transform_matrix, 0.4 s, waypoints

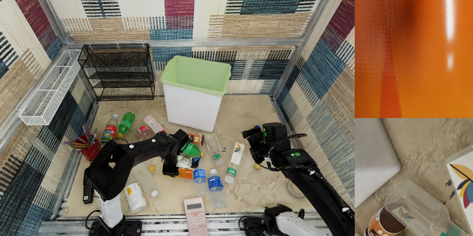R 287 -243 194, 69 14 -71, -60 -43 -68, 87. L 238 75 39, -3 -8 -100, -99 12 2, 53. Camera -119 49 868, 63 0 -78, -2 -100 -2
right matrix: 0.401 -0.600 0.692 0.287 -0.891 -0.430 0.144 -0.243 0.211 -0.675 -0.707 0.194; gripper: 0.087
left matrix: -0.116 -0.993 -0.030 0.238 -0.990 0.118 -0.082 0.075 0.085 0.020 -0.996 0.039; gripper: 0.053

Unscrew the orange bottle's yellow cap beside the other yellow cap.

right matrix: 0.401 -0.599 0.693 0.287 -0.891 -0.430 0.144 -0.243 0.211 -0.676 -0.706 0.194; gripper: 0.088
left matrix: -0.029 -1.000 -0.012 0.244 -0.995 0.030 -0.096 0.075 0.096 0.009 -0.995 0.089; gripper: 0.046
